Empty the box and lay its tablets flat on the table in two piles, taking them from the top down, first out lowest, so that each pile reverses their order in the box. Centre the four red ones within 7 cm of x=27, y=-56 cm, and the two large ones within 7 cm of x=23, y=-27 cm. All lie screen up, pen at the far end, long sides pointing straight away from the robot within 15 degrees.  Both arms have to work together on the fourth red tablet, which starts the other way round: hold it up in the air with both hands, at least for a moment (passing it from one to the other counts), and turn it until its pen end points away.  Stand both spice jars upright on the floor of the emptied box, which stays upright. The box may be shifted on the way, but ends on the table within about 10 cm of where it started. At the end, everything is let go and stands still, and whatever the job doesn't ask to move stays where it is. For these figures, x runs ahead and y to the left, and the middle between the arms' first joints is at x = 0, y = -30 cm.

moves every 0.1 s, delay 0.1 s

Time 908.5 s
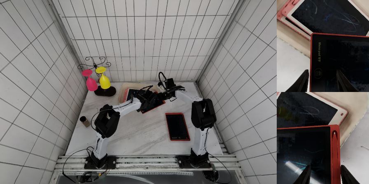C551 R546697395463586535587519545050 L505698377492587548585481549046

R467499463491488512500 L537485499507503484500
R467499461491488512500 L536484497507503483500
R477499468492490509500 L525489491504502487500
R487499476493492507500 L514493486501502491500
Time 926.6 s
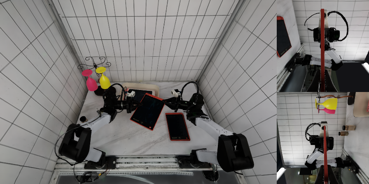C551 R540648353402501520501600498005 L509649347600503498503400501005

hold
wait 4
R500500499500500500536
R500500499500500500536
R500501499500500500526
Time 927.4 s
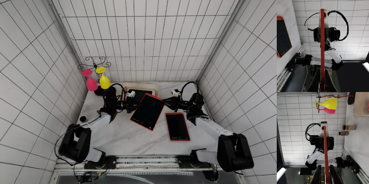C551 R540647353402501520500600497038 L510649346600504497504400499005

R501502499
R501503499 L498499502
R501503499 L498499501
R501503499 L499498501
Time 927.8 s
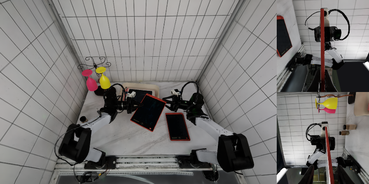C551 R540647353402501520500600496040 L510650346600504497504400499005

R510503512502506499500 L499498501
R519503524502511499500 L499498501
R523503530502514499500 L499498501
R528505537501517499500 L499498501
R529506538501518499500 L499498501
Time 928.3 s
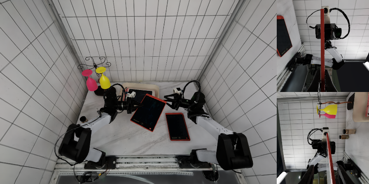C551 R544647358404501527500600496040 L510650346600504497504400499005

R526505535502517499500 L499498501
R524505531503513491507 L499498501
R521505526503508483507 L500498501
R519507522503506478506 L510510501500497501497
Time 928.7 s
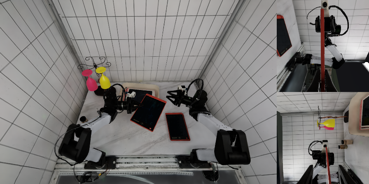C551 R550646367408503540502600497044 L510650346600504497504400500005

R517518518500504477500 L521521501501494504497
R515532513495503478500 L528530502501492505497
R514538512493503479500 L533533505502490507497
R515535511494503478500 L534535510502487508497
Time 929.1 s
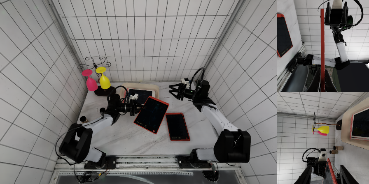C551 R554642374412518545521598502048 L516654344600506498506400500005

R515529510496503479500 L534533512502486508497
R515526510497502478505 L535532512503486509497
R514527510497502478505 L535531513503485509497
R514528510497502479500 L535528513504485509497
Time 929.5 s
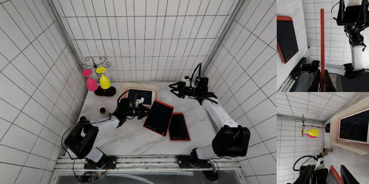C551 R557646379419534547539592500051 L527664343599514506514401501005

R514529510496502479500 L536524514505485508497
R512528510496502479500 L537520516506485507497
R510526510497501479500 L538515517507486506497
R509526509497501478506 L538514517507486506497
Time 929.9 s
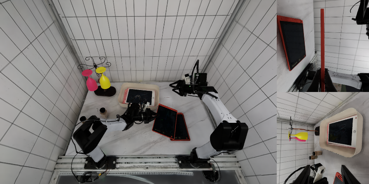C551 R560649384429550550556582497052 L540676342596525516525403503005

R509526509497501478506 L538514517507486506497
R510526510497501478500 L537514516507486506497
R509527510497501479500 L537517515506486506497
R510528510497501478500 L537519514506486506497
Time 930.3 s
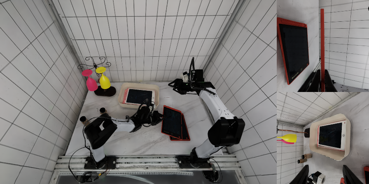C551 R561652387439561551569572496058 L551682343592530524531405502005

R509528509497501479500 L536520514506487506497
R509527509497501478505 L534522513505487506497
R509527510497501478505 L532524513505486506497
R509526510497501478500 L530526513505486506497
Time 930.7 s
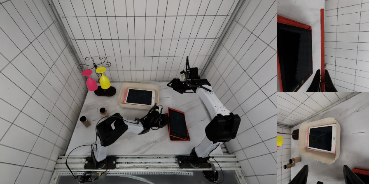C551 R561656392454572552582557494062 L564692343587537533538408502005

R508529511497501476500 L520529512504489504497
R508531512497502473500 L509530512503492502497
R508533513496502470505 L502526512503494500497
R509533513496502469505 L502518511503495498497
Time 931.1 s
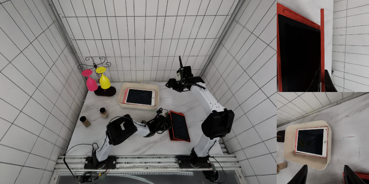C551 R561661395468579552591541493063 L569702343583541537543410503005

R510533513496503468506 L501513510503496498497
R511534511496503468500 L500513509502496500497
R513527506497503476500 L498512508501496502514
R514520501497502483500 L497512507501496503512
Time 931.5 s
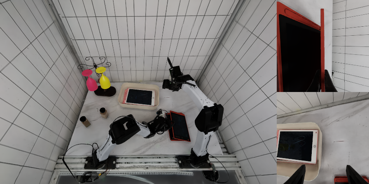C551 R559667400490585553598517492070 L569704344584538539541409502005

R515513498497501489500 L497517507501496507518
R513512498497500492500 L497522506501497509509
R510512497496500494500 L498526506501497512515
R508512497496499495500 L499527506501498513510
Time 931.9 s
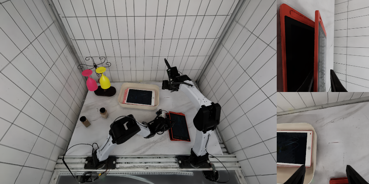C551 R560668401498585553599509490070 L569706344582541540543410503027

R508512497496499495500 L496522506502498511505
R507512497496499496500 L492518506502498509500
R507512498496499496500 L478515505502498507500
R507512497496499496500 L466513504501498506500
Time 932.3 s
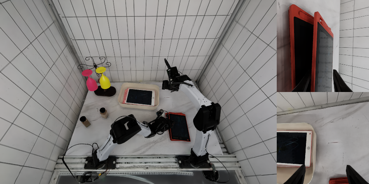C551 R560669401498585553599508490070 L568710345579546540549413503034

R507512497496499496500 L460510503501498505500
R507512497496499496500 L468508505501498505500
R507512498496499496500 L480500504501499504500
R507512498496499496500 L489492502501500504500
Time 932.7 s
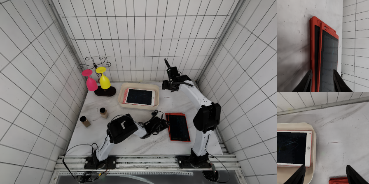C551 R560669401498585553599508490070 L559712345578547541550414504034

R507511498496500496500 L493483502502500502500
R507511498497500497500 L494480502
R506511499497500497500 L493486502502500503500
R506510499497500497500 L492494502500500504500
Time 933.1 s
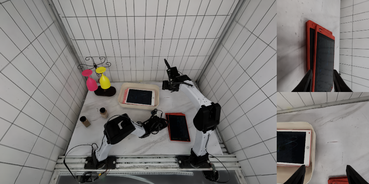C551 R561669401499585552599507490070 L558706345578546542549413503034

R506510499497500497500 L491496501500500505500
R506510499497500497500 L491496502500500504500
R506510499497500497500 L492494501501500504500
R506510499497500497500 L493495501501500504500
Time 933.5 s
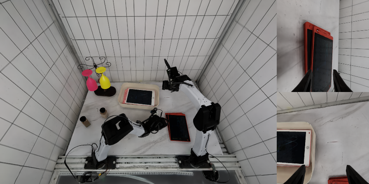C551 R561669401499585552599507490070 L557704345578546542550413503034

R505509499497500497500 L494498501501500504500
R503507499 L494501502501500504500
R502504499 L495502502501500504500
L495502502501500503500
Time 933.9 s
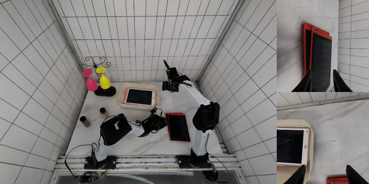C551 R561671400501586550599504490070 L557703345578547542550414503034

L495501502501500503500
L495501502501500503500
L495501502501499503500
L495501502501499503500
L495501502501499503500
L495501502501500503500
L495501502501500503500
L496500502
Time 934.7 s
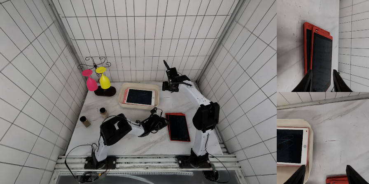C551 R562671400501587550599504491070 L556703345578548541551414503034

L496500502
L496499502
L496499502
L497499502
L497499502
L497500502
L497500502
L497500502
L497500502
L497500502
L497499502
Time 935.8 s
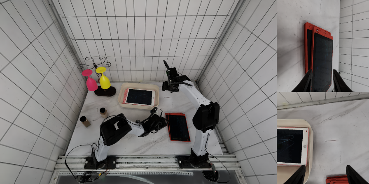C551 R562671400501587550599504491070 L556703345577548541552414503034

L497499502
L498499501
hold
hold
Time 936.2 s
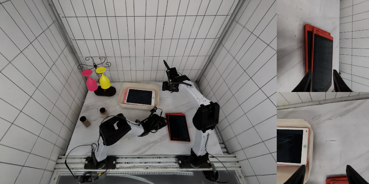C551 R562671400501587550599504491070 L556703345577548541552415502034

hold
L490493509500500504500
L480486517501500508500
L473478524501500511500
L471478527501501512500
L473482525501503514500
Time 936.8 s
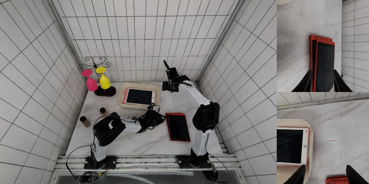C551 R562671400501587550599504491070 L547697353572554544559419502034

L472489524500504515500
R493506502 L470493523499504516508
R486513503 L469494523499504516508
R481519505499501500500 L469492523499504516505
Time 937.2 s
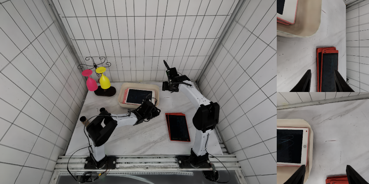C551 R562672400502587550599503490070 L537693363564563545569428502042

R474522506498501500500 L469491523500505515505
R471522507 L468491523500505515500
R471517508499503501500 L468492523500505515500
R472512508500503501500 L468492524500504515500
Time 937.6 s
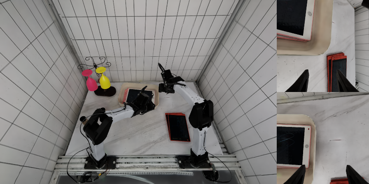C551 R555679402503588547600502492070 L527690371556570544578437501046

R472511508500504501500 L468493524500504515500
R473514505499504501500 L468498524499504515500
R474517503498504500500 L467504525498504516508
R474518502497503500500 L467509525497504517508
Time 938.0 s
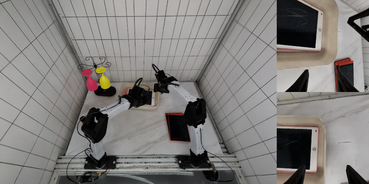C551 R546682405503588547600502490070 L516683380548574546585447498048

R475518503497503500500 L466514525496504517505
R475519502497503500500 L466515525496504517505
R477521501497504499500 L466514526496503517500
R478523500497504499500 L465513527497503517500
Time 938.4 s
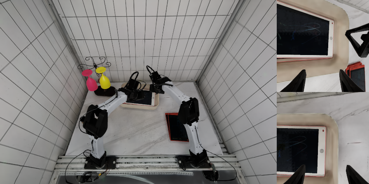C551 R538688407503589546599502489070 L504682391538581545592460496058

R485518499498503499500 L464514528497502517500
R492511497498503500500 L463516527497502518500
R498504497 L463517528497502518500
R499501498 L463520527497502518508
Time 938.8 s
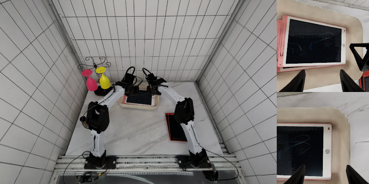C551 R534692407504590544599501488070 L494681400528584546596471494058

R499502499 L463522527497502517508
R499502499 L465523525497502516500
R499502499 L474521518497501513500
R499503498 L479523515497501512500
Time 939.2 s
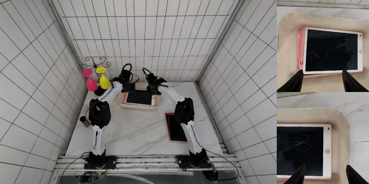C551 R534692407504590544599501488070 L482684409516587546599486493066

R499504498 L484523512497501510500
R499504498 L485523513497501509500
R499503498 L485524512497500508500
R499504498 L486522511498500508500
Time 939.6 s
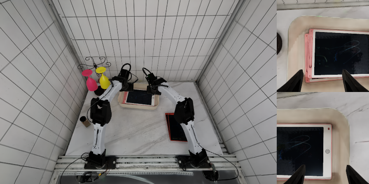C551 R534692407504590544599501488070 L478686412511588546599492491066

R499503498 L490520510498500507500
R499503498 L492518510498499506500
R499503498 L493517510498499505500
R499503498 L491518509498499505500
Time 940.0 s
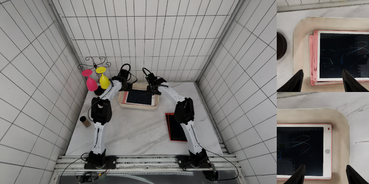C551 R534692407504590544599501488070 L476688414507589546600497491066

R499503498 L490518508498499505500
R499503498 L493517506498499504500
R498503499 L496515505498499503500
R498503499 L498514504498499502500
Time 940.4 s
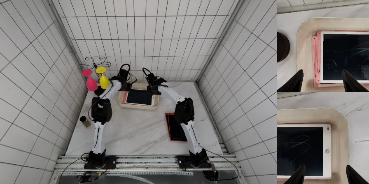C551 R534692407505590544599501486070 L474690415505589546600499490066

R498503499 L499514504498499502500
R498502499 L498514504498499502500
R498502499 L498514504498498502500
R498502499 L499514504498498502500
R498502499 L499514504498498502500
R498502499 L499514504498498502500
R498502499 L499514504498498502500
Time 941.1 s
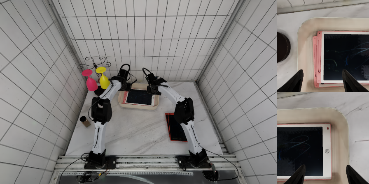C551 R534692407505590544599501486070 L473690415504589546600500490066

R498502499 L499514504498499501500
R498502499 L499514504
R499502500 L500514504
L500514504
L500514504498499501500
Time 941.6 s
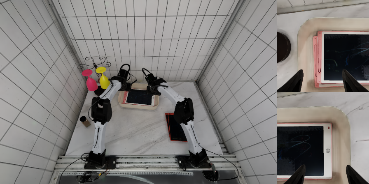C551 R534692407505590543599501486070 L473690415504589546600500490066

L500514504
L500514504
L500514504
L500514504
L500512504
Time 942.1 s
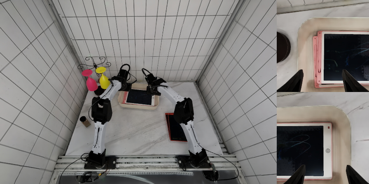C551 R534693407505590543599501486070 L473691416504589545600500490066

L499507503
L499501502
L499497501
L499497501
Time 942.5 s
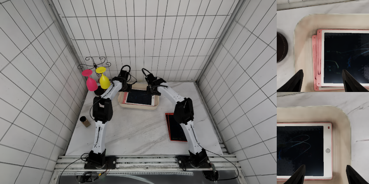C551 R533692407505590543599501486070 L473694416504590544600501490066

L499498501
R502513506499500500500 L499511506499498501500
R502527511498500500500 L500525510498498501500
R503537515497500500500 L501536513496498501500
R501542512497499501500 L500542508496499501500
R502539508 L499539505
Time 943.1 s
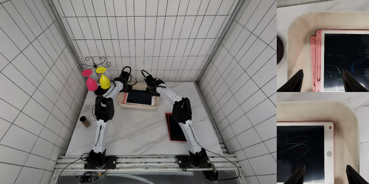C551 R533700408506591541599499486070 L474701419503591541600501490066

R501531505 L498530502
R499530503 L499527502
R498525501500498502500 L499526500500499500500
R500525497498498500500 L499526498499499500500
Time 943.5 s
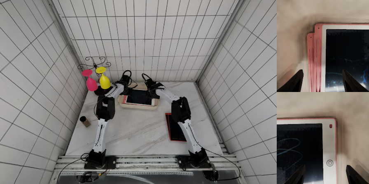C551 R534711410506591541599501485070 L474711419502592540600502491066

R502528493495498499500 L498528495497499501500
R505532491494498498500 L497531491495499501500
R505530490494497500500 L497525492495499499500
R505525489494496502500 L497524491495499498500
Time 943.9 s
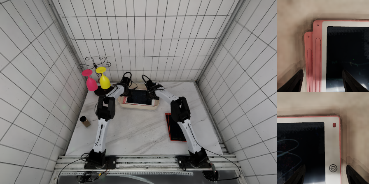C551 R533714410505591541599501485070 L474715419502592540600501491066

R505525487494495503500 L497525489494499496500
R505526486493494503500 L497526488493499496500
R494523486493493504500 L507525485492501495500
R484519487493492505500 L516523483492502495500
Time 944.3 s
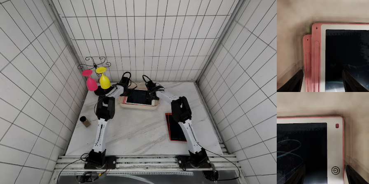C551 R532714411501590544599505487070 L474715420506591541600498490066

R474517487494491506500 L525521482492504494500
R468514490496491507500 L533520482493505493500
R459511491497490508500 L539518482493507492500
R450508492498489510500 L545517481493508491500
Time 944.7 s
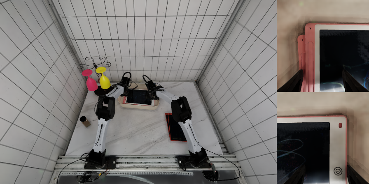C551 R531715411498590543599508489070 L476716420509591541599495489066

R450505494500489511500 L545513483494508490500
R448500495502489512500 L547509485496509490500
R449484495503489514500 L547492486496509488500
R449468495504489516500 L546476486497509486500
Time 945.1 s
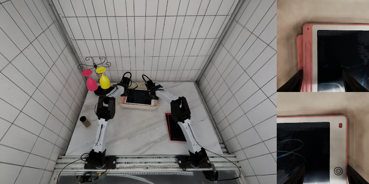C551 R530715411498591542599507489071 L477716420509591541599495490067

R450453496505489517500 L545460487498508485500
R451438497507490519500 L545445490500509483500
R451441499508490519500 L546447492502509483500
R452446499508490518500 L547454492502509483500
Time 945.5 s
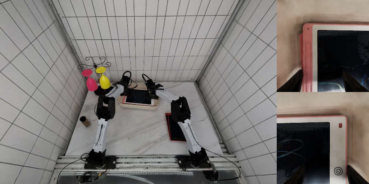C551 R530712411497591540599508489071 L476712419508592539599495491067

R454435497507489519500 L549444488502509482500
R454438497507489519500 L548448488502509482500
R453441499508490519500 L548450490503509482500
R455431498509490520500 L549439488502510481500
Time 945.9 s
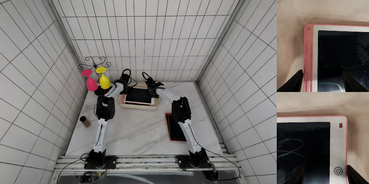C551 R530706410496592540599509489071 L476707419509592539599493492067

R455436498508490520500 L549445488502510481500
R455439499509490520500 L549449489502510482500
R457431497508490520500 L551444486501511481500
R457438497508489519500 L550451484500511482500
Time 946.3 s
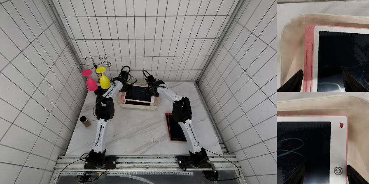C551 R529701410494592540599511489071 L476699420511591540599492492067

R457441499508490519500 L550457485501511482500
R459436495508489519500 L551455481499511481500
R458442495507489519500 L550461479497511482500
R466438487508489519500 L557455471499510482500
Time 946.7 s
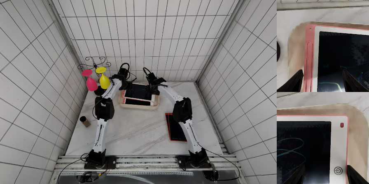C551 R530694410493591540599512488071 L476691420513590541599490492067

R475439478508490518500 L564461461499510483500
R474447478507490517500 L563471460497511484500
R469450491510490517500 L558468471500511485500
R463455500511490518500 L552467479502510485500
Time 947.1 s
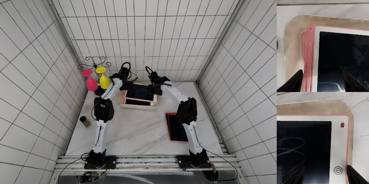C551 R534688403492592538598513488071 L480687415515591539599488492067

R469467489510489517500 L557474468502509485500
R479471477509489517500 L565476456502509485500
R477467481510489517500 L563473461503510485500
R474460491513490518500 L560467473506509485500
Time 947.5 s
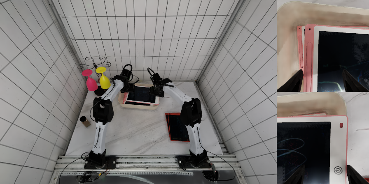C551 R538689397493593535598512487071 L484689407515592535599487492067

R474460494515490519500 L558468475508507485500
R479469483514489518500 L562476463506507485500
R476470486512489518500 L559476466505508486500
R474466493513489518500 L556473473506507485500
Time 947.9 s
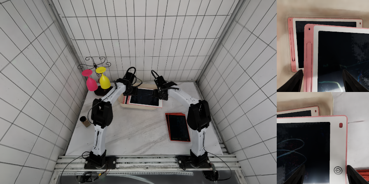C551 R544688389493593536598512487071 L490689399516592536599486491067

R466475504514489519500 L549480485507506485500
R462486504513488518500 L545490486506507485500
R462492504511489518500 L545495488505507485500
R461485507511489518500 L544489491506508485500
